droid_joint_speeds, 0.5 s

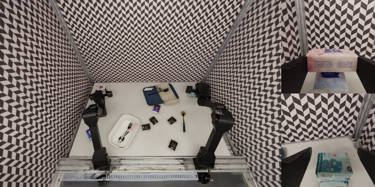R joints -11 117 68 28 0 0, 562 -413 124, 92 -18 -35, -19 -98 -1, 79. L joints 12 134 62 76 0 0, 563 421 111, 98 21 7, 21 -98 0, 65. Camera -110 67 878, 63 0 -78, -1 -100 -1

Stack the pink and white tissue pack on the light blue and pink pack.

[0.00, 0.00, 0.00, 0.00, 0.00, 0.00, 0.08, 0.00, 0.04, 0.00, 0.03, 0.01, 0.00, 0.00]
